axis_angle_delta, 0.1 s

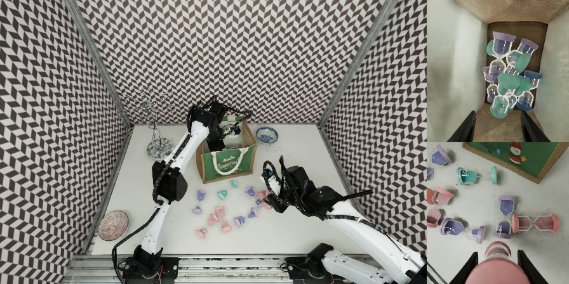R 218 -146 142, 39 40 -83, 68 -73 -3, 40. L 456 52 167, 26 -19 -95, -94 -27 -21, 52. Camera -112 62 883, 63 1 -77, 0 -100 -1

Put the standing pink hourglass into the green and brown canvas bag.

right position: 2.9 0.8 5.5; rotation: 0.01 0.27 -0.96 5.6; gripper: 1.8
left position: -1.2 0.8 6.8; rotation: -0.61 -0.48 0.63 11.2; gripper: 5.2
